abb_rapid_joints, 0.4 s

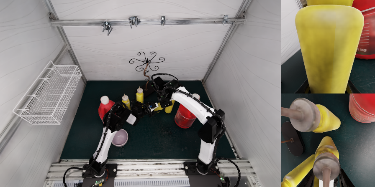R joints 38 109 110 -77 17 109, 355 -98 207, 37 -9 -92, -90 -29 -33, 42. L joints -34 134 63 66 37 22, 397 -85 83, 32 -94 -6, -90 -29 -33, 48. Camera -134 61 880, 64 -1 -76, -2 -100 0
T_ROB_R: MoveAbsJ [37.7,108.9,110.3,-76.8,17.1,109.2], vmax, fine, tool0;
T_ROB_R: g_MoveTo 42.1;
T_ROB_L: MoveAbsJ [-34.0,134.0,63.3,66.4,36.9,22.0], vmax, fine, tool0;
T_ROB_L: g_MoveTo 48.2;

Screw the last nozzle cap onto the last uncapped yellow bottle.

T_ROB_R: MoveAbsJ [36.9,110.9,113.2,-79.1,19.1,114.1], vmax, fine, tool0;
T_ROB_R: g_MoveTo 40.5;
T_ROB_L: MoveAbsJ [-34.0,134.0,63.3,66.4,36.7,22.0], vmax, fine, tool0;
T_ROB_L: g_MoveTo 43.8;
